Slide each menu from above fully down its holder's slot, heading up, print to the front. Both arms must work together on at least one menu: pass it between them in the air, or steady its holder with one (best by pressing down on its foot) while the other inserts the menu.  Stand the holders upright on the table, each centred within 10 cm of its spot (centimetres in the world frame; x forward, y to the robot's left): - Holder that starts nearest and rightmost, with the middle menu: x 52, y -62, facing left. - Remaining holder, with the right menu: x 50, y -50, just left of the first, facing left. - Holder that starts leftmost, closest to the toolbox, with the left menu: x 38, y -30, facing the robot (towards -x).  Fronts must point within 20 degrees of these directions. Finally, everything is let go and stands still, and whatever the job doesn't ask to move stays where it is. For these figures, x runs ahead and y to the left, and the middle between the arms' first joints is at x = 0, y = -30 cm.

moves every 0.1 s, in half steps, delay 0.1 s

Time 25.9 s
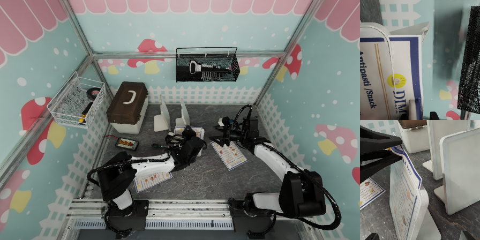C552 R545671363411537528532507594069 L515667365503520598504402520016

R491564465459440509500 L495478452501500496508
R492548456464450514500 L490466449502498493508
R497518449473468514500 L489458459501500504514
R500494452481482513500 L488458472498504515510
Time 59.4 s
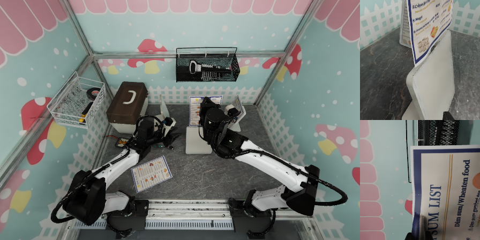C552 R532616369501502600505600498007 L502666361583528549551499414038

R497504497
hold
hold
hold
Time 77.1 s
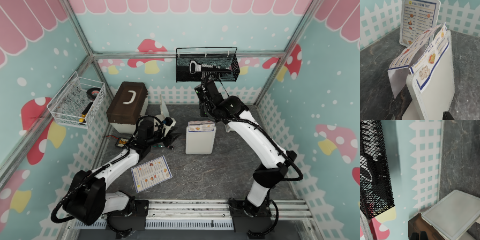C552 R532628378499557582500582443000 L502666361583528549551499414038

R503508497
R503502497
R503494497
R501494498
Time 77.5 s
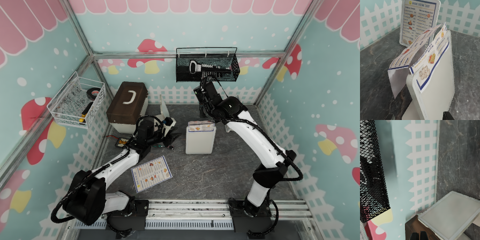C552 R533630377500558581500581442000 L502666361583528549551499414038

R501492498
R503492497
R501492498
R501492498
R500494500
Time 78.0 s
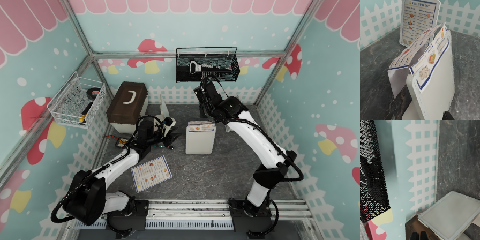C552 R533630377500558581500581442000 L502666361583528549551499414038

hold
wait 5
R503506497501498502500
R504514493
R504522491501496504500
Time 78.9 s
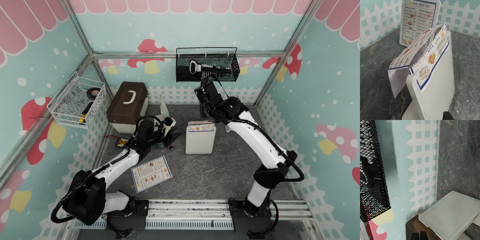C552 R533630377500558581500581442000 L502666361583528549551499414038

R500522494501494504500
R496522499501494504500
R493524504
R493526504
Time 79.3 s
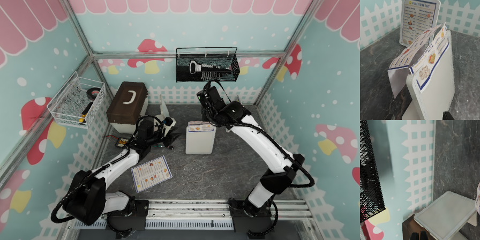C552 R535633374498559581500581441000 L502666361583528549551499414038

R492526502
R494524500
R494522500
R493526498
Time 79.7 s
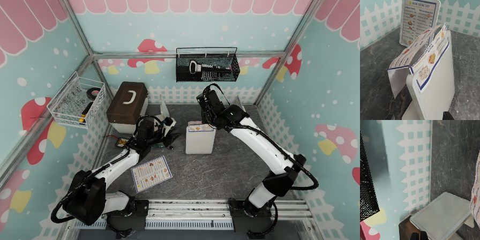C552 R535637374498559581500581441000 L502666361583528549551499414038

R493528498
R492522500
R492512502
R490504503
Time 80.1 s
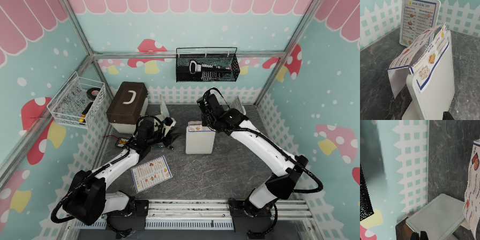C552 R535641374498559581500581441000 L502666361583527549551499414038

R492504500
R494506500
R494506500
R494506500
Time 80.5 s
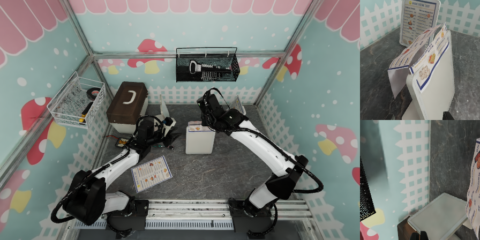C552 R535641374498558581500581442000 L502666361583527549551499414038

R494502500
R496502499
hold
hold
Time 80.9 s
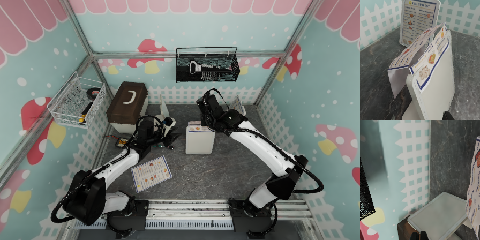C552 R535641374497558581500581442000 L502666361583527549551499414038

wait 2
R510502508505490496514 L501502504490498494508
R519502516508478492509 L503504510478498489508
R535502530519460485512 L505502517460498476514
R546494548530446480505 L509496525447500467510
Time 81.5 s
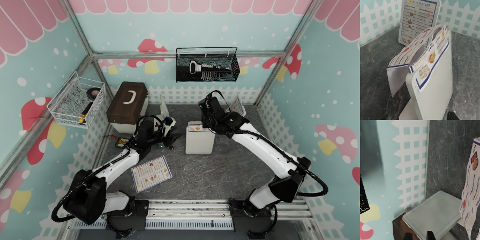C552 R537644374492557582507582443011 L502668362584529547551490415050

R542494549539434475511 L508476529438500457516
R525486547547426473507 L512458528437504451511
R511484541554424471510 L515442525436508449517
R507482533560424467507 L515436523434510449512
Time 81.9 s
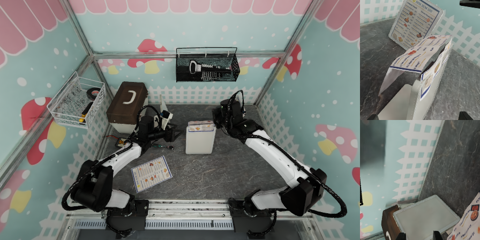C552 R548648380478550584528586457023 L503666366587525541548459423068

R510480522565428466509 L514438521433512450517
R512476513569430465506 L512440520429514453511
R515472502575434463507 L512454520426514458507
R515472494577436463500 L512462522425514460500
